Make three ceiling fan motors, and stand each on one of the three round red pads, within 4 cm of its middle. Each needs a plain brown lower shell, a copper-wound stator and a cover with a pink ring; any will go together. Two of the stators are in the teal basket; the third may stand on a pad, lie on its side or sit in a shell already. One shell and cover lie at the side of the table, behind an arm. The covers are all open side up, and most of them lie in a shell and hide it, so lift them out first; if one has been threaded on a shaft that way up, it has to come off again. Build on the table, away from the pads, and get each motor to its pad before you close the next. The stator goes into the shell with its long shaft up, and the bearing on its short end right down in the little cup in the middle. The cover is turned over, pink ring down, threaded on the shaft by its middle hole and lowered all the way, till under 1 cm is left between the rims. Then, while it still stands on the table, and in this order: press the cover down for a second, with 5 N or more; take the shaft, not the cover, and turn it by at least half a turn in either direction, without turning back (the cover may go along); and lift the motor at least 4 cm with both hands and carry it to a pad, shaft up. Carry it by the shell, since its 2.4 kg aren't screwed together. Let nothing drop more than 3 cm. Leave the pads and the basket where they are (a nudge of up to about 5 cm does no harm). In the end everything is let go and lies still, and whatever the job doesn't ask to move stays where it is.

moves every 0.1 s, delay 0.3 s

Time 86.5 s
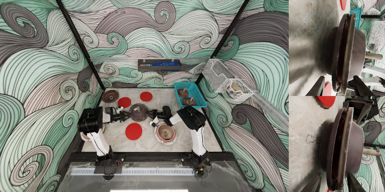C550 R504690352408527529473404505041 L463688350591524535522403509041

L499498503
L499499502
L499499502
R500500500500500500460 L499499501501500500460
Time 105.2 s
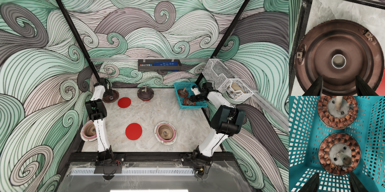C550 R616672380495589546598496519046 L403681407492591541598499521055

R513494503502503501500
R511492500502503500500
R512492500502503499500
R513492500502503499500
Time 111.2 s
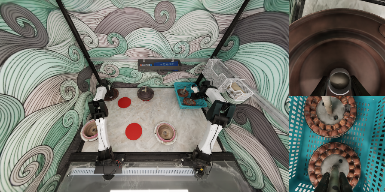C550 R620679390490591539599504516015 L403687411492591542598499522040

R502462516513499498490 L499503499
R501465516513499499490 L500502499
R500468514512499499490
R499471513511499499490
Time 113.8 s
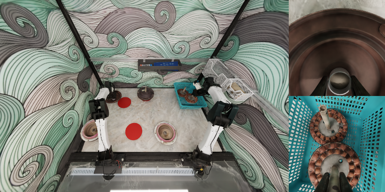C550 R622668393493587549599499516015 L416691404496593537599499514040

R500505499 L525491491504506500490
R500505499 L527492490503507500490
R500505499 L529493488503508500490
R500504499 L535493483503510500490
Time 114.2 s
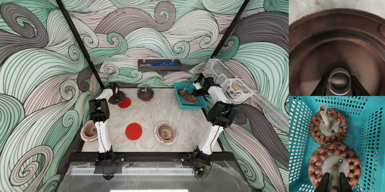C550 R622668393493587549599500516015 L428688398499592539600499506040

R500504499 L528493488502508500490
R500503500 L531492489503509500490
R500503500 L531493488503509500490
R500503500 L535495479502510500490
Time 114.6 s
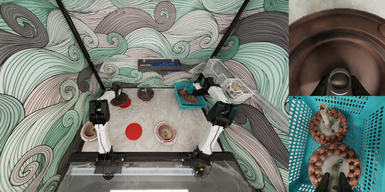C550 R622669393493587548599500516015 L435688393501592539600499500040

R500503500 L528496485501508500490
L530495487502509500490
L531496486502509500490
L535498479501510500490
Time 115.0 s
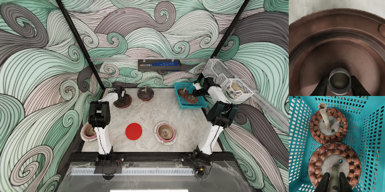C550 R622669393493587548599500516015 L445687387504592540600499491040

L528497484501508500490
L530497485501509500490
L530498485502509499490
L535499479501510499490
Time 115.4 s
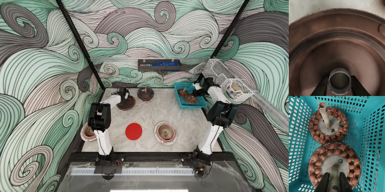C550 R621670393493588548599500516015 L457686380508591540598499480040

L528499484501508500490
R497494498501499500490 L530499484501508500490
R493488497502498500490 L531500484501508499490
R490482495503498501490 L535501478500509500490
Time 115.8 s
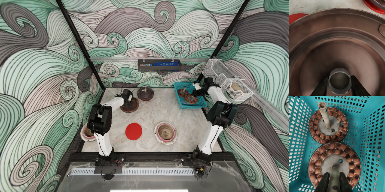C550 R621670393493588548599500516015 L466686373512591539596499471040

R491480496503498500490 L527501484500507500490
R486466492505496500490 L526501485500506500490
R481451488506495500490 L524503485501505499490
R480445485507495500490 L522504485500505499490
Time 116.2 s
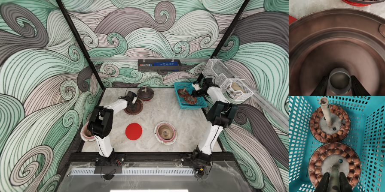C550 R620672392492589546599501517015 L477686367516591538592499461040

R474436480507493501490 L519507488500504500490
R470432477507492501490 L515509494
R469435476506492501490 L510511497
R464439475505491502490 L505519498
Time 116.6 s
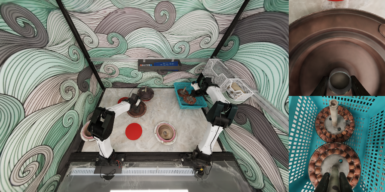C550 R617668392491588546598500519015 L483687362519591537590499456040

R462441475505491502490 L502527500
R463443476505491502490 L501531500
R462441476506491502490 L500532501
R461439476506491502490 L500533501
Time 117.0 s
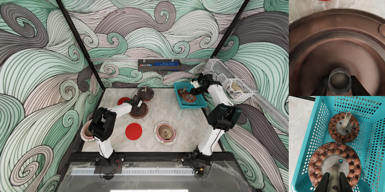C550 R608657386488588547597500525015 L486689361521590538589499454040

R463440477507491502490 L500531501
R460441477507491502490 L500526500
R458445476507492502490 L500521500
R460449476506493502490 L499518499497500502490
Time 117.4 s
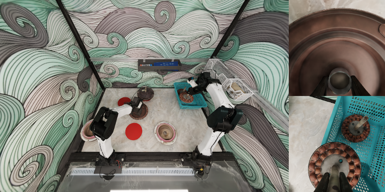C550 R597649382484588545595500532015 L486694361521590539589499455040

R459453475505493503490 L499518498497500502516
R459456475505494502490 L499519497496500502516
R463458477505495502490 L499519497496500502515
R462460477505495502490 L497512493494500503500
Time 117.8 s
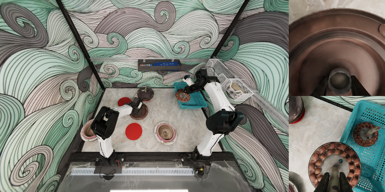C550 R584642378480587544591500541015 L487694362522589540589499455040

R462462478506495502490 L496502491494500503500
R466463479506496501490 L496489493496500502500
R465466480506496501490 L498476495497500502500
R464468481506497501490 L498466496
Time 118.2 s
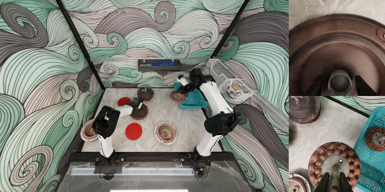C550 R570639374475587542588502548015 L487697362521589539589499455055

R467470482506497501490 L498459496
R466471483506497501490 L496460495
R466473485506497502490 L494467492498499501500
R469474487507498502490 L492475490497499502500
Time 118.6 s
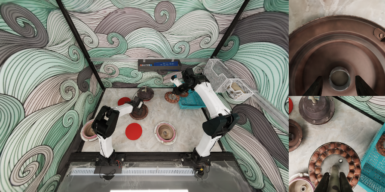C550 R556638370472587540584502555015 L487691363521590538589499455055

R467476490507498502490 L484480489495497502500
R466479492507498502490 L477481488494495502500
R467481496507499502490 L475482488493494501500
R465484499508499502490 L465481487492491501500
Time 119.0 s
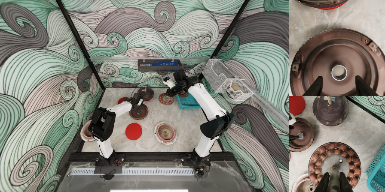C550 R544638366470588537580502559015 L487684363521590538589499454055

R463489503508499502490 L459481485491489501500
R465492507507499502490 L458482483490488501500
R464497509506499502490 L457482481490488501500
R464500510506500502490 L458484479489487500500
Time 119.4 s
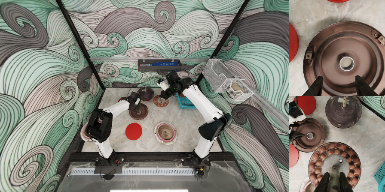C550 R532638361468588536577502564015 L479681361516592535592499460055

R464499510507500502490 L457485476489487500500
R463498509507499502490 L456486475489486499500
R462497510507499503490 L457485474489486499500
R462497511507499503490 L458486473489486499500
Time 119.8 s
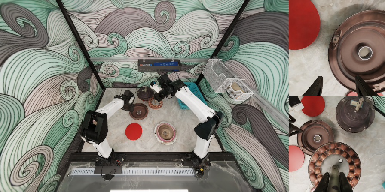C550 R518644359467588533573502568015 L463678359510595529597498475055

R463498511507500503490 L459487471489486499500
R463499511507500502490 L460488470490486498500
R465499510507500502490 L461488470491486498500
R465501511506500502490 L462490469491486498500
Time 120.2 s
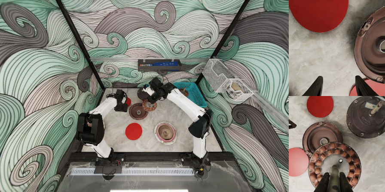C550 R506650358465588531570503572015 L448677355505597522600497491055

R466503511506500502490 L463492466490486498500
R468503511506500502490 L465494465490486497500
R473504510506501502490 L466496463490485497500
R477503510505501501490 L467497462491485497500
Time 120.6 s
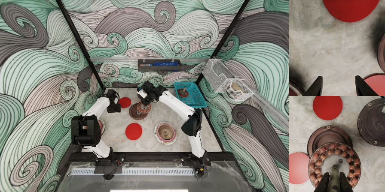C550 R494657357465589529567503574015 L434675350502598517600496507055

R481500511505502501490 L469498461491486497500
R487499512506502502490 L470499460491485496500
R495500510506503502490 L470500460491485496500
R500501510506503501490 L473501460491486496500
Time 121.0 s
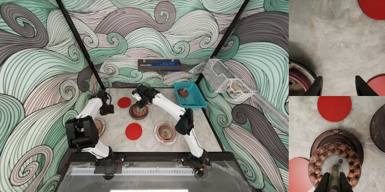C550 R485665357464590527565503576015 L420674344500599514597496524055

R502505509505503501490 L474501459492486496500
R503504508506503501490 L474502459493486497500
R502502509506503502490 L475502459493487497500
R501491509507503503490 L478502461494488497500
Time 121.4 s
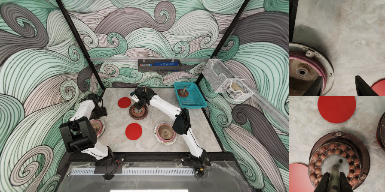C550 R483672358465590527565503576015 L407676337500600509591496541055

R501485509507502503490 L483502464494490497500
R501485509506502502490 L488502467495492497500
R501485509506502502490 L492500472495493498500
R501485509506502502490 L496499476496495498500
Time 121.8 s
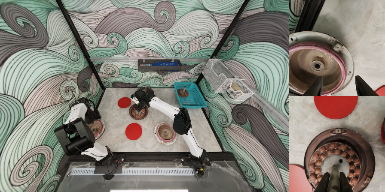C550 R483676358465590527565503576015 L396677329500600507584496554055

R502485508506502502490 L498499479496496498500
R502485507505502501490 L499499479496497498500
R503485506504502501490 L500499480496497498500
R503485505504502501490 L500499480496497498500
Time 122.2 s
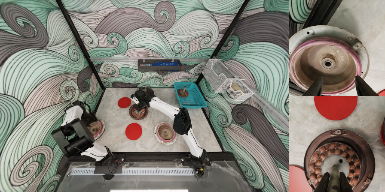C550 R483676358464589528565503576015 L391678324500600506579497561055

R502486503503501501490 L501499480496497498500
R501486502 L501499480496497498500
R500487500 L503498482496498498500
R500488500 L505498485497499498500
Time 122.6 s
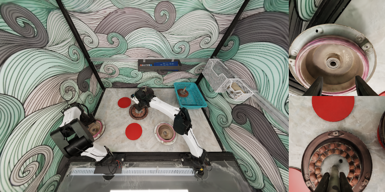C550 R483676360465589531566500575015 L388679321499600505577497564055

R500489500 L506497486497500498500
R500492500 L507497487497500498500
R500496499 L507497487497500498500
L508497487497500498500
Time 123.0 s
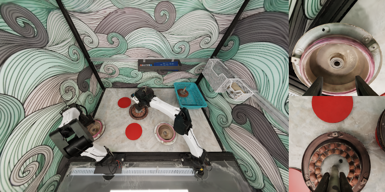C550 R483674360465588531566500575015 L387679320499600505575498566055

L508497487497500498500
L507497489497500497500
L505498491497500498500
L504500494498500498500
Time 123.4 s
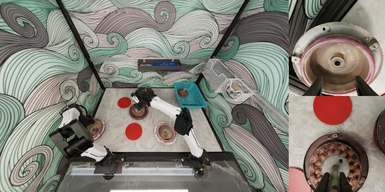C550 R483672360464588532566500575015 L387679319499600505575498566055

L502500497
L501500499
hold
hold
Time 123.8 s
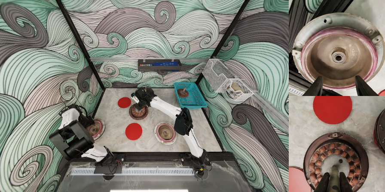C550 R483673360464588532566500575015 L388678317501600502575498566055

hold
R499503504 L500510504
R500506506 L499520506
R499510505 L498532507
R498514503 L496541508
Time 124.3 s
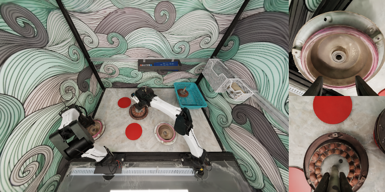C550 R483672360464588532566500575015 L389679316501600502575498566055

R499515503 L495542508
R499515503 L495538509
R499515503 L494523510
R499515503 L494513510
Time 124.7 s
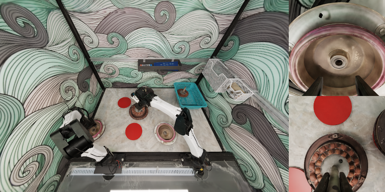C550 R483671360464587532566500575015 L390689315502600501575498566055

R499515503 L495508508
R499515503 L497508506
R500515502 L498508504
R501515501 L499508503
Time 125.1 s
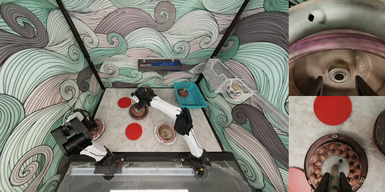C550 R483671360463587533566500575015 L388693317501600503575498566055

R502514500 L499506502
R501511500 L500503502
R500509500
R500508499
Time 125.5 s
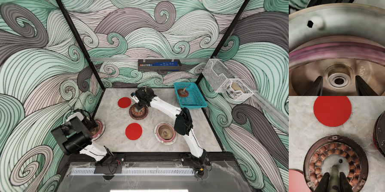C550 R483673361463587533566500575015 L388694317501600502575498566055

R500505499 L500500501499501500460
L500500501499501500460
L500499501500501500464
L501499501500501500465
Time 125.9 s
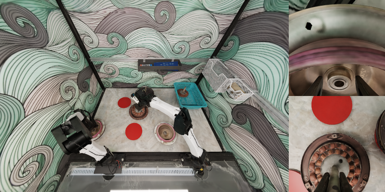C550 R483675361464588532566500575015 L388695317501600502575498566046

L500499501500501500465
L500500501500501500464
hold
hold
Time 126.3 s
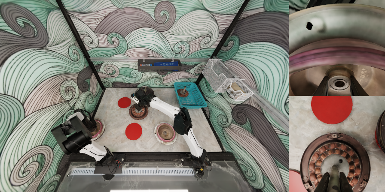C550 R483675361464588532566500575015 L388695317500600502575499566036

L500491501
L500482501
L500475500
L499469500
L497468501
L496471503503499502490
L496471503504499503490
L496471502504499503490
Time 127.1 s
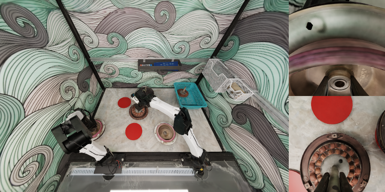C550 R483675361464588532566500575015 L389692317503600498576499565036

L496471502504499503490
L496469503505499504490
L496469503505499504490
L496469503505499504490
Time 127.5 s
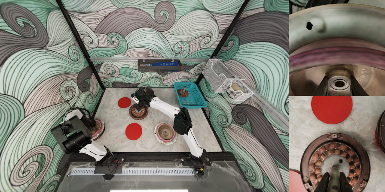C550 R483675361464588532566500575015 L389690317504600497576499565036

L496471503506499504490
L496473503506499505490
L496475503506499505490
L496475503506499504490
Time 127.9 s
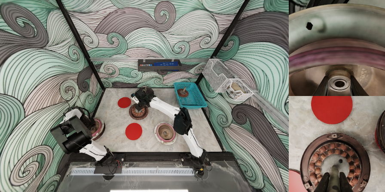C550 R483675361464588532566500575015 L389688317505600496576499565036

L496476503506499504490
L496476503506499505490
L496478503506499505490
L496484502504500503490
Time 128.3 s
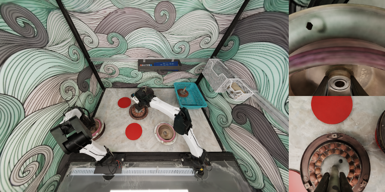C550 R483675361464588532566500575015 L389687317505600496576499565036

L498493501
L499500501
L500503500
L499503501
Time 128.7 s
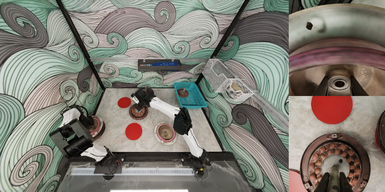C550 R483675361464588532566500575015 L388680318501600501576498565036

L499503501
L499503501
L499502501
L499502501
L499502501
L499502501
L499502500
L500502500
L500502500
L500502500
hold
